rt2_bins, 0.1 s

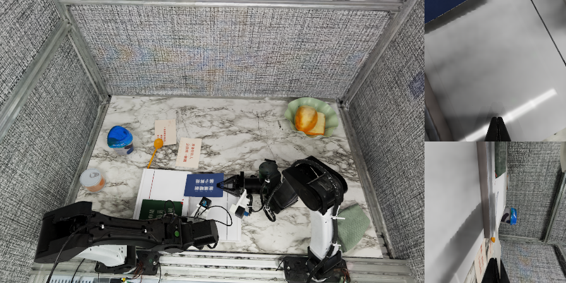R 257 9 70, 5 98 -17, 2 17 99, 1. L 114 78 39, 44 -22 -87, -44 -90 0, 0. Camera -132 24 933, 56 2 -83, 4 -100 0

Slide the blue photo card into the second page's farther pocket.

0 128 129 126 128 126 129 255 128 128 128 128 127 128 255
